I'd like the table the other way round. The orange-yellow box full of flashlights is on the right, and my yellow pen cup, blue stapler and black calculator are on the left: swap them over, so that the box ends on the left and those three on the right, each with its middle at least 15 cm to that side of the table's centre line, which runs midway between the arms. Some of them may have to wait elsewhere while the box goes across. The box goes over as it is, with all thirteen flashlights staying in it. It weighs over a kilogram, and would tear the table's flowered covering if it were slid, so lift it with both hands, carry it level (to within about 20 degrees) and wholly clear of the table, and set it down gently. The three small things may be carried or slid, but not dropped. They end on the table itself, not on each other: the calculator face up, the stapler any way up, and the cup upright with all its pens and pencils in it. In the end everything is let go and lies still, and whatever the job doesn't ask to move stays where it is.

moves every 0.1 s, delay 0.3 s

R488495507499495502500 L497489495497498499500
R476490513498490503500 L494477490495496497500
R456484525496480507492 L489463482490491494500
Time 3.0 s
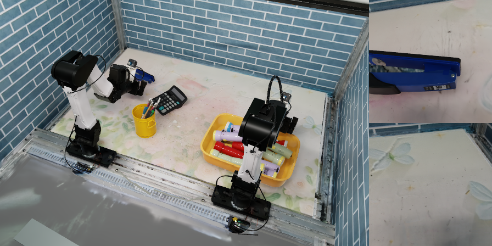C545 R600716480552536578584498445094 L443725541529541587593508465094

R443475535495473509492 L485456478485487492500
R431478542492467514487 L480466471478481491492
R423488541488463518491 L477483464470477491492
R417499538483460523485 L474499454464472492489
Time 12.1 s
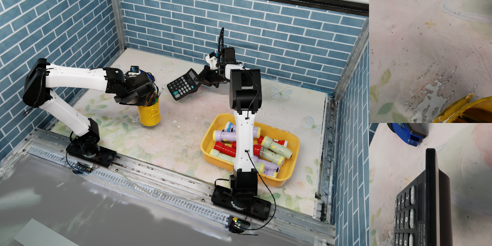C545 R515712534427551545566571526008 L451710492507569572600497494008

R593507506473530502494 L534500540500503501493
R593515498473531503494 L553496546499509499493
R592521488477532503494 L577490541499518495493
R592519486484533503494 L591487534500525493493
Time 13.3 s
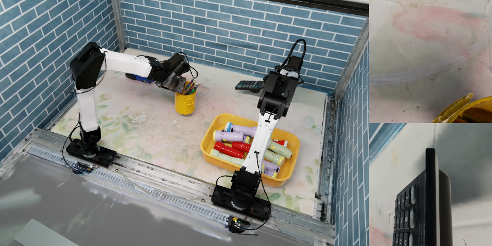C545 R599725530477561576546576454008 L499714519526572565592502461008

R532510503513510490494 L596490503499528496493
R518518503508506493494 L594493494498528497493
R510519500503505495494 L584495477498527498493
R508516498502504496494 L576497464497527499493
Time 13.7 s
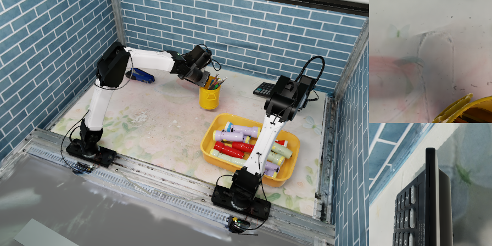C545 R616729527495547588546580460008 L527712527541570559582499443008

R508512497501504497494 L555507462497523500493
R507512497501504497494 L541515467497518500493
R506514496500504498494 L522521478497513500493
R506516495499504498494 L515520487497509499493
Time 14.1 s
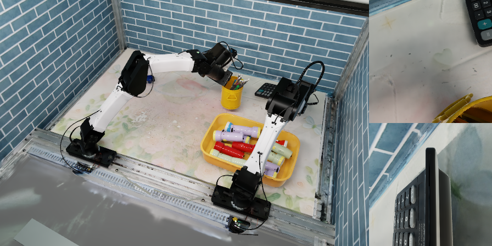C545 R617732528496544589547580462008 L552712523553569550569499428008

R506516495499504498494 L512511493498507497493
R506514495499504498494 L513506496498507495493
R506513495499504498494 L514503496499506494493
R505512495498504498494 L514503496499506494493
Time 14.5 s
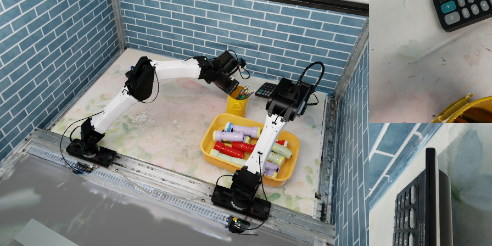C545 R617733528496543590547580463008 L554719518552573545565501424008

R505512495498504498494 L513503496499506494493
R505511495498504499494 L513501496499506494493
R504507497499503499494 L513499496499506494493
R503506497 L511499495498506495493
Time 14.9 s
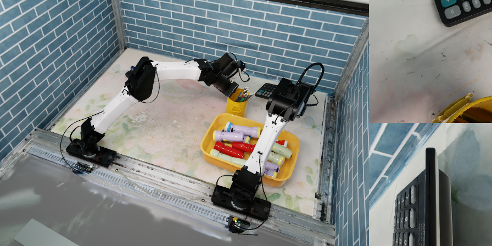C545 R617734528498544590547580462008 L554722518552573545565501424008

R502505498 L510499495498506496493
R501505498 L509499495498506497493
R500505498 L509499495498506497493
R500505498 L509499495498506497493
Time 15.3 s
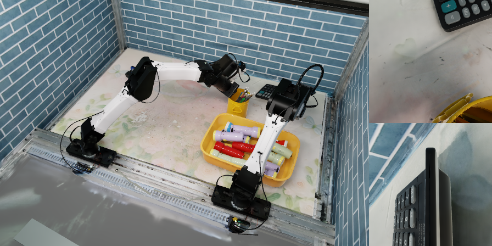C545 R618734527499543590548579463008 L555722518554571545565500424008

R500505498 L509499495498506497493
R500505498 L508499496499504497493
R499505498 L506499498499503497493
R500505498 L504499500
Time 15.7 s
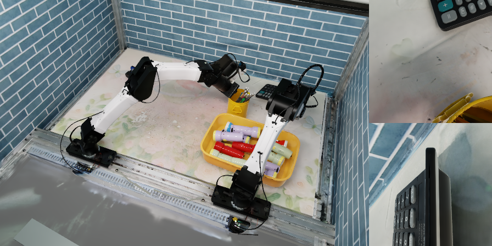C545 R618734527500543590548579463008 L556722517555571543562499422008

R500505498 L502500501
R500505498 L500502501
R499504499 L499502501
R499504499
